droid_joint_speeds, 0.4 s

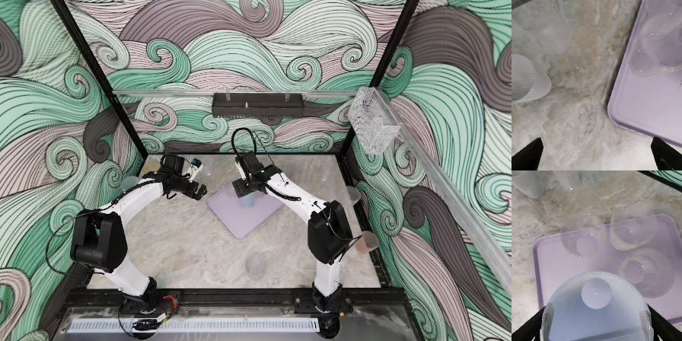R joints 37 106 92 -42 3 6, 392 -26 175, 49 29 -82, 50 -86 -1, 83. L joints -10 96 71 -33 9 14, 411 193 136, 49 -26 -83, -48 -88 -1, 96. Camera -130 -64 879, 65 0 -76, 0 -100 0

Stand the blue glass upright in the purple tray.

[0.00, 0.07, 0.08, -0.01, 0.00, 0.00, 0.25, 0.04, -0.02, -0.03, 0.01, 0.02, 0.04, 0.00]
